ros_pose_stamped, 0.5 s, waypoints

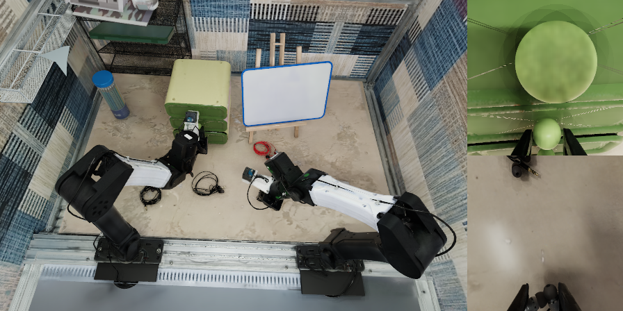R 183 -96 53, 18 43 -89, 92 -39 0, 27. L 387 125 115, 93 -10 -34, -11 -99 0, 25. Camera -144 -7 907, 48 1 -88, 3 -100 1
right_pose: {position: {x: 0.1825, y: -0.0960, z: 0.0527}, orientation: {x: -0.809, y: -0.537, z: -0.198, w: 0.134}}
right_gripper: {position: 0.0275}
left_pose: {position: {x: 0.3874, y: 0.1251, z: 0.1155}, orientation: {x: 0.818, y: -0.044, z: 0.572, w: 0.033}}
left_gripper: {position: 0.0252}

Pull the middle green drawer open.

right_pose: {position: {x: 0.1825, y: -0.0960, z: 0.0528}, orientation: {x: -0.810, y: -0.537, z: -0.197, w: 0.133}}
right_gripper: {position: 0.0243}
left_pose: {position: {x: 0.3878, y: 0.1257, z: 0.1153}, orientation: {x: 0.818, y: -0.044, z: 0.572, w: 0.032}}
left_gripper: {position: 0.0184}
